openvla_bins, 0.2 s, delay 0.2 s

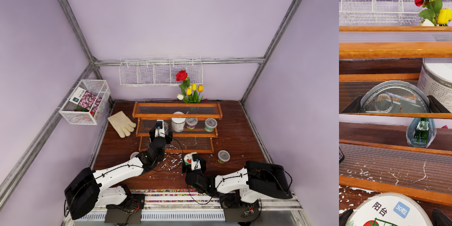R 127 273 832, -18 -51 84, 98 -15 12, 92. L -39 78 779, 8 -67 74, 100 4 -7, 72. Camera 891, -1 -64 -77

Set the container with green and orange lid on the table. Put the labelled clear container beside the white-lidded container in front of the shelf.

130 119 116 130 128 130 255 135 140 118 128 131 132 169
